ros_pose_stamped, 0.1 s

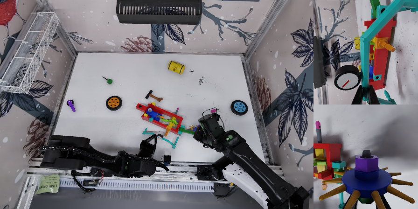R 161 -205 84, 38 21 -90, -36 -86 -35, 25. L 140 6 93, 89 -39 -26, -23 11 -97, 9. Camera -100 -22 908, 45 3 -89, 4 -100 -1
right_pose: {position: {x: 0.1613, y: -0.2048, z: 0.0835}, orientation: {x: -0.951, y: 0.217, z: -0.167, w: 0.146}}
right_gripper: {position: 0.0254}
left_pose: {position: {x: 0.1398, y: 0.0062, z: 0.0935}, orientation: {x: -0.432, y: 0.664, z: -0.510, w: 0.334}}
left_gripper: {position: 0.0088}

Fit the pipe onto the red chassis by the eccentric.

right_pose: {position: {x: 0.1600, y: -0.2057, z: 0.0826}, orientation: {x: -0.950, y: 0.221, z: -0.168, w: 0.145}}
right_gripper: {position: 0.0001}
left_pose: {position: {x: 0.1503, y: 0.0024, z: 0.0942}, orientation: {x: -0.431, y: 0.661, z: -0.514, w: 0.335}}
left_gripper: {position: 0.0000}
